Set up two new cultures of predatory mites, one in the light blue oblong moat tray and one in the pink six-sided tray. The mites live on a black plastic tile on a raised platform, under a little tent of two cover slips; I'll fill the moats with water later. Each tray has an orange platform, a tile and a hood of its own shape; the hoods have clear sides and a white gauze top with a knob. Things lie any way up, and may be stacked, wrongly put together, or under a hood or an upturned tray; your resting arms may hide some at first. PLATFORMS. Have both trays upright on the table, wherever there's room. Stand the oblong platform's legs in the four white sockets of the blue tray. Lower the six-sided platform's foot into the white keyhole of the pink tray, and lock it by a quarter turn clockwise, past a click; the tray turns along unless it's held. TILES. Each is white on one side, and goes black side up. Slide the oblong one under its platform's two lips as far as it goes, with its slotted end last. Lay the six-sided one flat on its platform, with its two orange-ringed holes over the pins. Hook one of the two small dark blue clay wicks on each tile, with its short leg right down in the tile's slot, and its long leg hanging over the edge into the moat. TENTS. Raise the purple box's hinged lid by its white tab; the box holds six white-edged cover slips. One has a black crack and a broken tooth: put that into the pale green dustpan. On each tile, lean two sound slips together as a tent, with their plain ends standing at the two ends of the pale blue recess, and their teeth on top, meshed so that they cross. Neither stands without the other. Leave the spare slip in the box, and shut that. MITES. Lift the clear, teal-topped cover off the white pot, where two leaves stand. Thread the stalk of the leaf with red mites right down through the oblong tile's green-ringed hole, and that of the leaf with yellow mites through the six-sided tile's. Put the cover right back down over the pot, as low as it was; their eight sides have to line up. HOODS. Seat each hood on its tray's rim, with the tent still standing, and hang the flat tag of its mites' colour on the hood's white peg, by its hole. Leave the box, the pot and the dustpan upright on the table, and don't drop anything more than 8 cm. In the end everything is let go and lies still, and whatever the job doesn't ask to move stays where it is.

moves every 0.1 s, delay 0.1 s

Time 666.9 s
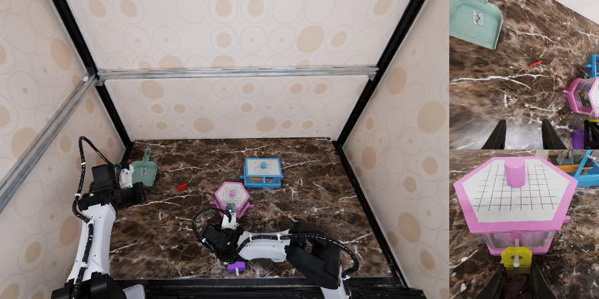C548 R501717350512551585599497487025 L426686360524575562591460513036

hold
hold
hold
hold
R500501499500500500514
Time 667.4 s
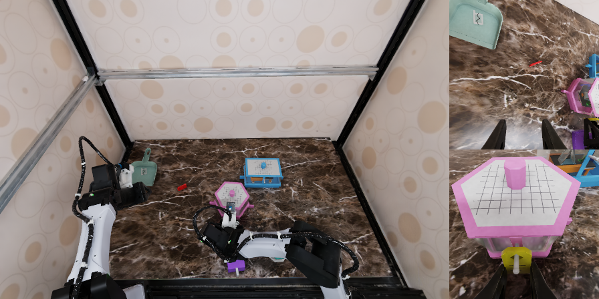C548 R501717351512552585599497488025 L426686360524575562591460513036

R500501499500500500512
R501501499500500500508
hold
hold
hold
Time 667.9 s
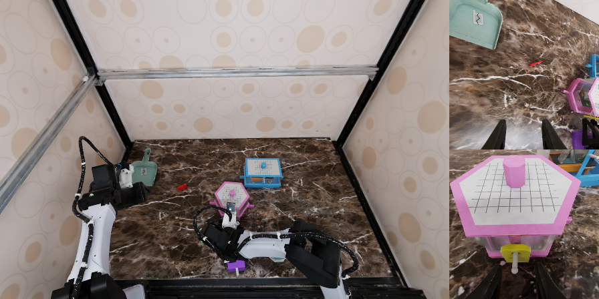C548 R501718351512552585599497488036 L426686360524575562591460513036

hold
hold
hold
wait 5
R497495499 L503506506501507502487
R494492498501499502500 L507513512502513505487
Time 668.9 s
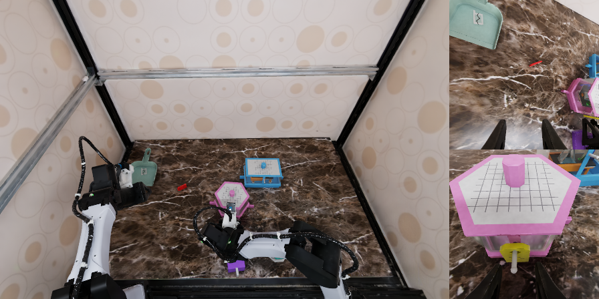C548 R501718351512552585599497488036 L426686360524575561591460513033

R495488496 L510520519502520507493
R496485494 L512525523503524508500
R497476486501500501500 L515526525504528509500
R498467479500500501500 L516524526506529509500
R498462482501500500510 L516522526507530509500
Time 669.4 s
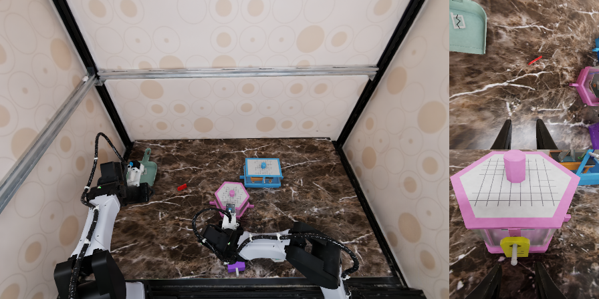C548 R500717347512553584599495489036 L429696367533578554594468489024

R500462488503500500510 L516519527507530509500
R503464497505500495506 L515516528508530509500
R504465501506499491500 L516515529509530509500
R501459505509496485500 L516517528508530509500
R500454506511494480500 L517519527507530509500
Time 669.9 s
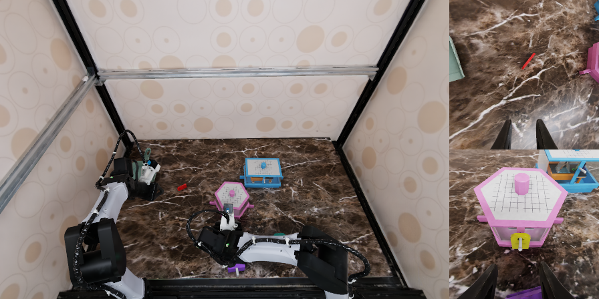C548 R499709345512552585599491491046 L433705375540580545589477460024

R500453507512492476500 L517519526507530508500
R501454507512491474500 L516520525507530508500
R501457508513491473500 L516520523506530508500
R501458508513491473500 L517522522505530508500
R499457509514491474500 L518522519503529507500
